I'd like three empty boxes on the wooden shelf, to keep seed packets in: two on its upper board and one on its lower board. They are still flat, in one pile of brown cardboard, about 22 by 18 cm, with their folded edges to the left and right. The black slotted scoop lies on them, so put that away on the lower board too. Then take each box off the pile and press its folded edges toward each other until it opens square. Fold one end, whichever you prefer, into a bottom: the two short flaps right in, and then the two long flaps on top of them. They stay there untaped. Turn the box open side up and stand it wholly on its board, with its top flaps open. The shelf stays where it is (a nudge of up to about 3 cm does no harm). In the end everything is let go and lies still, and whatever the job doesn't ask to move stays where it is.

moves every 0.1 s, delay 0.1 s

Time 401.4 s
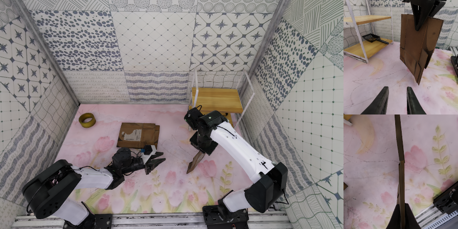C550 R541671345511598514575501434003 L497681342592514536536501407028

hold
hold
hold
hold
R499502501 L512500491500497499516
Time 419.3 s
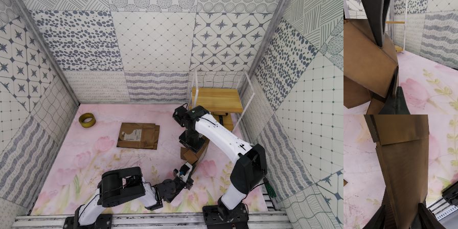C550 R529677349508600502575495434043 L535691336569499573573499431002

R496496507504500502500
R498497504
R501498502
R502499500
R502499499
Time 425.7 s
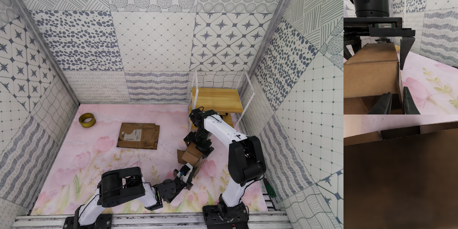C550 R538696354494599490575498434091 L535692336569500572572501431018

R501514511525503485500
R501516510519503489500
R501516510514502493500
R502512510510503496500
R505513506507502496500
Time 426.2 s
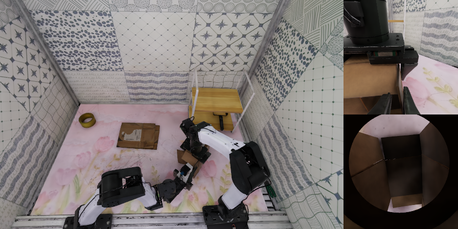C550 R537702353508599507576498436091 L535692336569501572572501431018

R505513505505502496500
R505512505505502496500
R505513505504502496500
R505512505504502496500
R504512505504502496500
R504512505504502496500
R505512505504502496500
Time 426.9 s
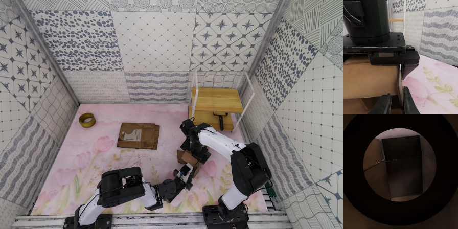C550 R537702353509599509576499435091 L535692336569501572572501431018

R505512505504502497500
R504512505504502497500
R505513505504502497500
R504513505503502497500
R504512505503502497500
R504512505503502496500
R504507504503502496500
R505501504503502497500
R505496498498501499500
R503491494494500502500
R500484492487499508500
R497479492482498514500
R496479496480498517500
R496482495479498518500
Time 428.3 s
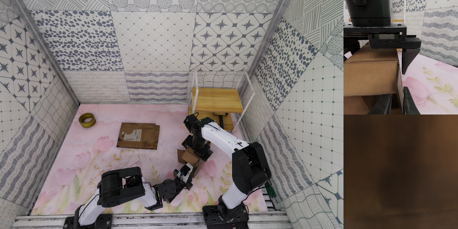C550 R538697353500600499575499434091 L535692336569501572572501431018

R497489497483499514500
R499494499488499510500
R498497497493499506500
R498498497496499503500
R498498498498499502494
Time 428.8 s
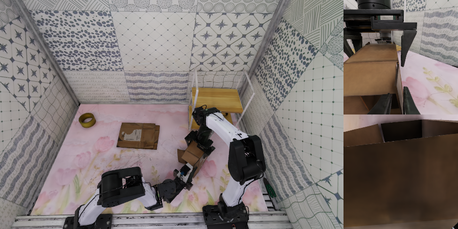C550 R538693354486598483575499434091 L535692336569501572572501431018

R498499499499499501494
R499499500499499500488
R499500501499500500488
R499501503501500501488
R499501502501500501488
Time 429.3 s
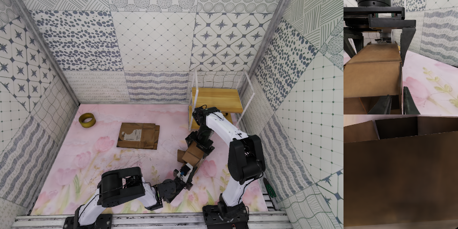C550 R538693353486597481575498434084 L535692336569501572572501431018

R499500502501500500494
R499500502501500500494
R499500502501500500494
R499500502501500500504
R499500502
R499500502
R500500502
R500500502
R500500502
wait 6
R499500502 L501500495500495500500
R499500502 L502500491500490500500
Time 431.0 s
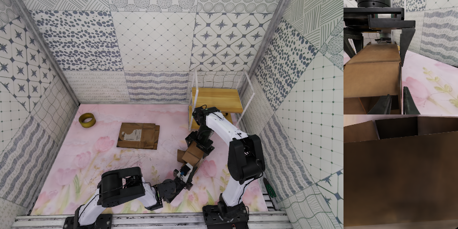C550 R538693353486597481576498434084 L535692336569501572572501431018

R499493499499501500500 L494501477498493500500
R501487494497502499500 L485504464496497501500
R501472490496503499500 L473512474492500506494
R503460482493504498500 L469514488489500507494
R503454481493504498500 L471526511490500508491
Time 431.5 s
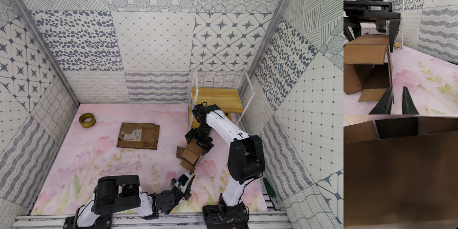C550 R537688356484598485575502433084 L530692325568505574574500432015

R503453481494504498500 L473544525490500510493
R503464481494503499500 L483553530492500511495
R503475481494502499500 L494553526493501510500
R503487480493501498500 L507545519495503509500
R503492481493501498500 L516533518497503506500
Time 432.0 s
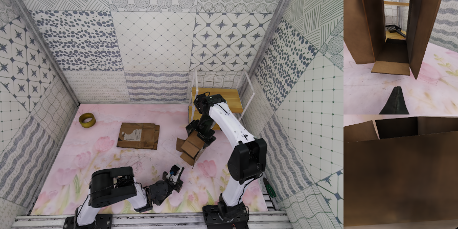C550 R536675358483598488572504431084 L522700336563515576577499436000

R503495482493500498500 L517521514499502504500
R503496483494500499500 L513517513500501504500
R503496485494500499500 L506512507499501505500
R503496485495500499500 L503506503500501506500
R502496485495500499500 L501499502500501506500
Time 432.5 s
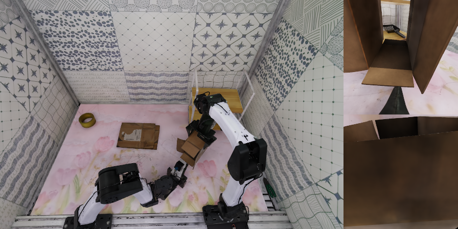C550 R537674357484598487572503431084 L527701341565514575576498435000

R502496486495500499500 L501488503501500504500
R502496487495500499500 L504482506
R501496488496500500500 L506482508
R503497492 L510492513500500504500
R503497494 L512500517499500506500
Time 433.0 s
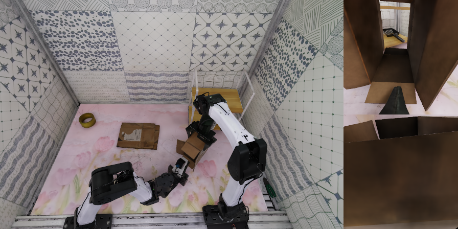C550 R536674355483597484572501431084 L528695342565513575576499435000

R503499495 L498489503498499508500
R503501496 L482476487498499509500
R503501496 L471458470498500508500
R503501497 L467448460499501507500
R503501497 L479443471501501504500
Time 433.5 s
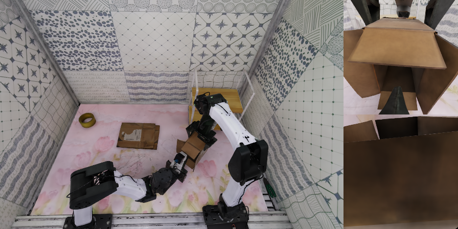C550 R536673354483597484572502431084 L524679340565514575576499435000

R503501496 L489445486502499502500
R502501496 L508472511501499504500
R502501496 L524491526501499506500
R502501496 L525517526501500505500
R501501496 L521538520502500504500
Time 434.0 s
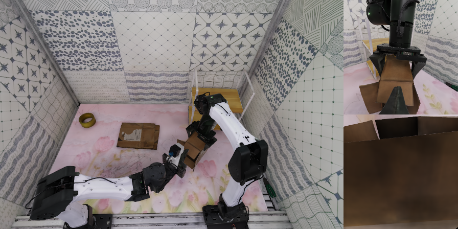C550 R536673354483597484572502431084 L523654338565504576576495435000

R501501496 L517549512500502506500
R501501496 L515545510500502506500
R501501496 L512533512500501504500
R501501496 L511523512500500503500
R501500496 L494527488499498503500
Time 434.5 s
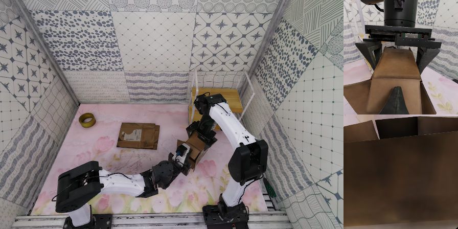C550 R537673354484597484572501431084 L528666343565507576576498435000

R501500497 L477530465498496504500
R501500497 L484531451496497506500
R501500497 L502520448496499505500
R501500497 L516503467498499501500
R501500497 L518502481498498501500
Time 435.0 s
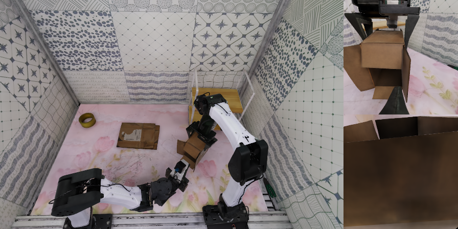C550 R537673354484597484572501431084 L526675328566513574574501433000

R501500497 L512504495499497502500
R501500497 L507511500499497503500
R501500497 L503519501498498505500
R501500497 L503520500498499506500
R501500497 L503519499499499506500
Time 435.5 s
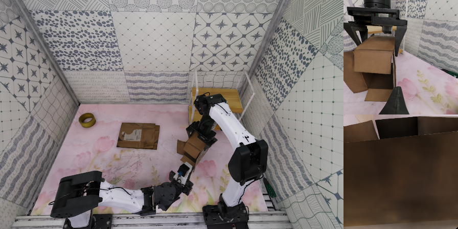C550 R537673354484597484572501431084 L529671325566510575575498434000

R501500497 L503518499499499505500
R501500497 L503515499499500504500
R500500497 L502508499
R500500497
R501500497 L501499500
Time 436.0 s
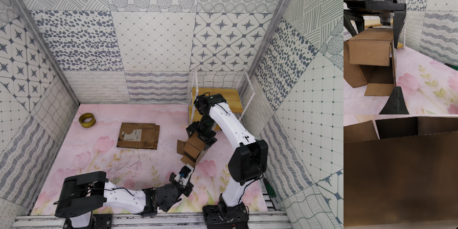C550 R537673354484597484572501431084 L530676325565514575576501435000

R501500497
R501500497
R501500497
R501500497 L495508506501501496500
R501500497 L490516511501502493500
R501500497 L482540517501502494500
R501500497 L477557521500502497500
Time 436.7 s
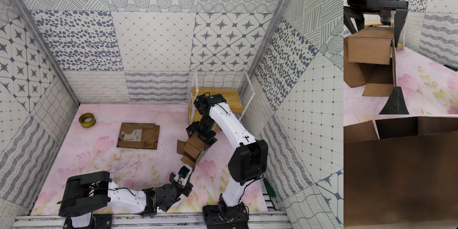C550 R537673354484597484572501431084 L529680326565512575575499434000

R501500497 L480565520499502501500
R501500497 L486563517498503504500
R501500497 L500539518498503501500
R501500497 L510522522498502500500
R501500497 L518501525501501496500
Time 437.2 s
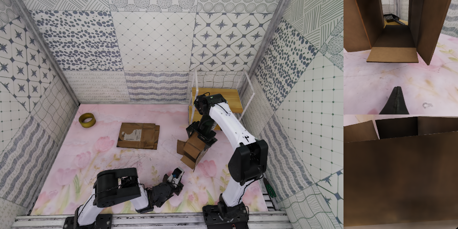C550 R537673354484597484572501431084 L522708335563522574576503435000

R501500497 L520493526502501495500
R501500497 L511496517
R501500497 L504498509
R501500497 L500491502501501502500
R501500497 L499483501502501501500
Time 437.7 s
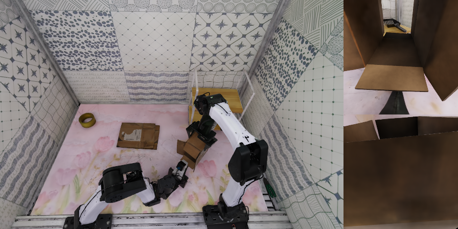C550 R537673354484597484572501431084 L528706342564518575576500435000

R501500497 L499475501503501500500
R501500497 L499465502504501498500
R501500497 L501465503503501498500
R501500497 L503468505503502499500
R501500497 L507474510
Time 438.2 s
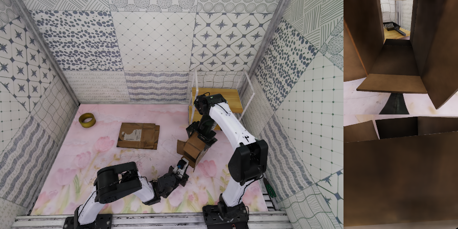C550 R537673354484597484572501431084 L529701343564517575576500435000

R501500497 L511475515502501499500
R501500497 L508477514
R500500497 L504478510503500498500
R500499496 L487472493502500500500
R501500497 L473464478502499502500
